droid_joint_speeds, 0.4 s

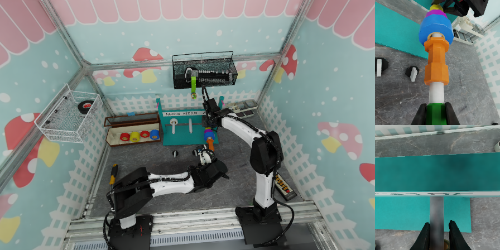R joints 25 115 99 -41 10 24, 482 -121 162, 57 6 -82, -3 -100 -9, 22. L joints -73 106 66 3 -43 -64, 258 -110 148, 83 -33 -45, -4 -84 54, 21. Camera -96 34 852, 64 -3 -77, -7 -100 -1

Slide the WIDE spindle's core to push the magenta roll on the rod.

[0.00, 0.00, 0.01, 0.00, 0.00, 0.00, 0.77, 0.00, 0.00, 0.00, 0.00, 0.00, 0.00, 1.00]
